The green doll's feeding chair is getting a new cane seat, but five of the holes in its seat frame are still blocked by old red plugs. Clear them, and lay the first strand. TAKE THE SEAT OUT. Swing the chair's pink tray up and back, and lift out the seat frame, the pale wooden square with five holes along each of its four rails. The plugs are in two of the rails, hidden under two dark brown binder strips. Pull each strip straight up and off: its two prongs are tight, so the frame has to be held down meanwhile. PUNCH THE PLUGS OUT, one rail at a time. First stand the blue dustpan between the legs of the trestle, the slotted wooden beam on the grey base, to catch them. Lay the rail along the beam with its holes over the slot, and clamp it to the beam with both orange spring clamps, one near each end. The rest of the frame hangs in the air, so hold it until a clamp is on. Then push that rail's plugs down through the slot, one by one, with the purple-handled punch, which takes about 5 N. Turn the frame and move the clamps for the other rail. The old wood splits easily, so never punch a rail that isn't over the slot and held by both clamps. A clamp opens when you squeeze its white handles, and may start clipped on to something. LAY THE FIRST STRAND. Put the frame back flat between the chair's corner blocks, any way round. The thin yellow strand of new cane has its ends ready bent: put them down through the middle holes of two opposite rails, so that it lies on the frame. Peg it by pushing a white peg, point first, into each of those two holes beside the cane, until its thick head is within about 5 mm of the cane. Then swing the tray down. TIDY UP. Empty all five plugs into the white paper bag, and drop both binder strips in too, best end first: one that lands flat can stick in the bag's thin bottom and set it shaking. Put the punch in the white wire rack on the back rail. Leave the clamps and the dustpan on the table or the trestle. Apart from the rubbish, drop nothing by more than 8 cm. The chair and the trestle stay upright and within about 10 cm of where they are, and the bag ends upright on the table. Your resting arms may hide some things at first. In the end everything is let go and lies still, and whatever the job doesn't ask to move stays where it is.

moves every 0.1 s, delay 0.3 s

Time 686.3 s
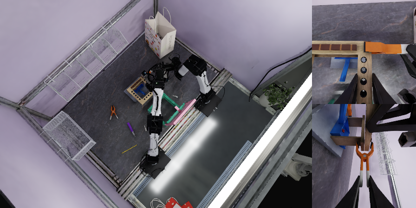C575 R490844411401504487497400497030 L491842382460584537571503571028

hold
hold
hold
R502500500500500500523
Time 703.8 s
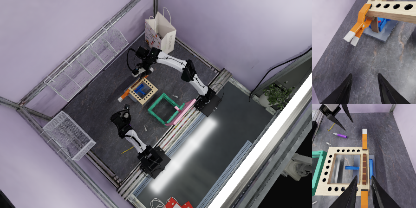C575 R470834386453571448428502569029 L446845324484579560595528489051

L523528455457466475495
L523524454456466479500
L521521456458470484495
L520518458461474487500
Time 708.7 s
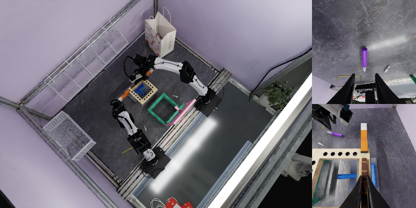C575 R464846380452572449429502570011 L454854308507598481589502545041

R500498501
hold
hold
hold
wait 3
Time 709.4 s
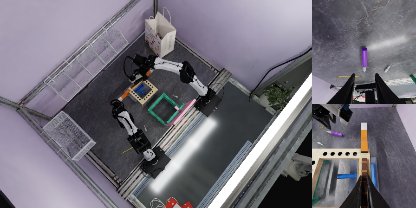C575 R464846380452572450428502570011 L454854308507598481589502545041

R500499498
R500499498
R500499498
R500499498
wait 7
R499495500499499502490
R498491500499499504490
R497486499498499505490
R496483498498498506490
R496479497498498507490
R495475497498498508490
R494471496497497509490
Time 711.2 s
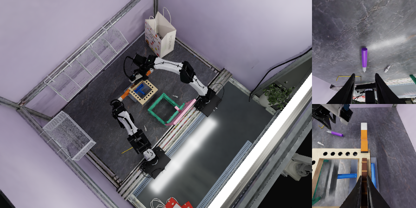C575 R464845380453572449428502570011 L454854308507598481589502545041

R494467495497497510490
R493463494497497511490
R493460494497497512490
R492457493497497513490
R492453493497496514490
R492454493497496514490
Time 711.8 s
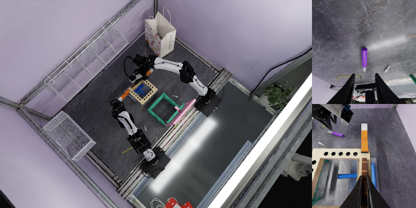C575 R464845380452571449428502569011 L454854308507598481589502545041

R492455494497497513490
R492462495499497512490
R496472496501498508490
R499482498502500505490
R500486499503500503490
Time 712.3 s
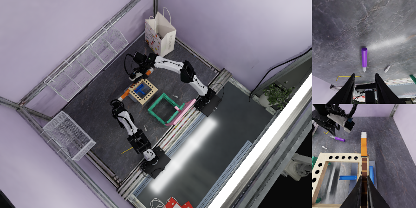C575 R461838380448565444426499568011 L454854308507598481589502545041

R500488499503500503490
R500494499
hold
R500502502
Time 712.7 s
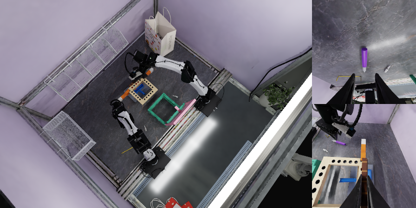C575 R461834379446563444426496567011 L454854308507598481589502545041

R500503503
R500503503
R500503502
R500503502
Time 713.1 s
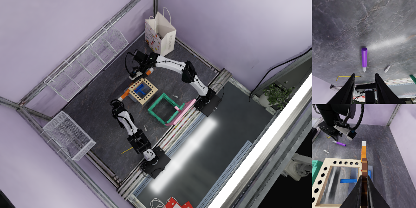C575 R461832378445562444426495567011 L454854308507598481589502545041

R500502501
R500502501
hold
hold
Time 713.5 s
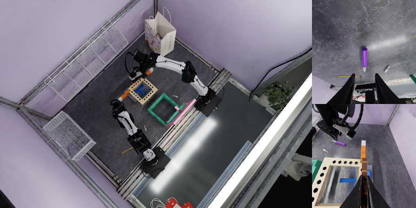C575 R461833379445563445426495567011 L454854308507598481589502545041

R508493510500508505490
R517484520501516510490
R528470534502527518490
R526449550505535527490
R524439561507540533490
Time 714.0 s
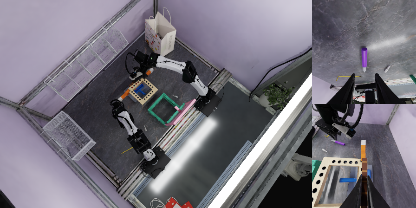C575 R467835379442563449431495572011 L454854308507598481589502545041

R521438564507542535490
R522442564506543535490
R525444564505544534490
R529443565505545534490
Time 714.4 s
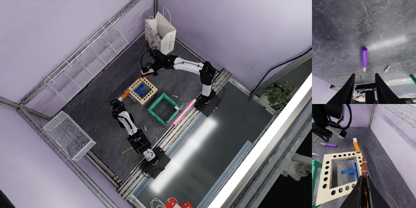C575 R479822392417549476460477589011 L454854308507598481589502545041

R534439566505545535490
R540437568505545536490
R544438569505544537490
R549442572504541537490
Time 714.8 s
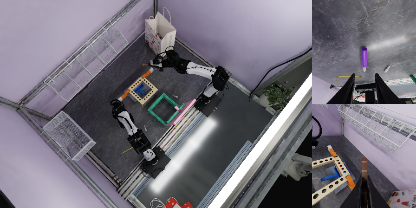C575 R490809408404524516507466594011 L454854308507598481589502545041

R552446572504538537490
R555451573504533536490
R554457572505527535490
R549468572505521533490
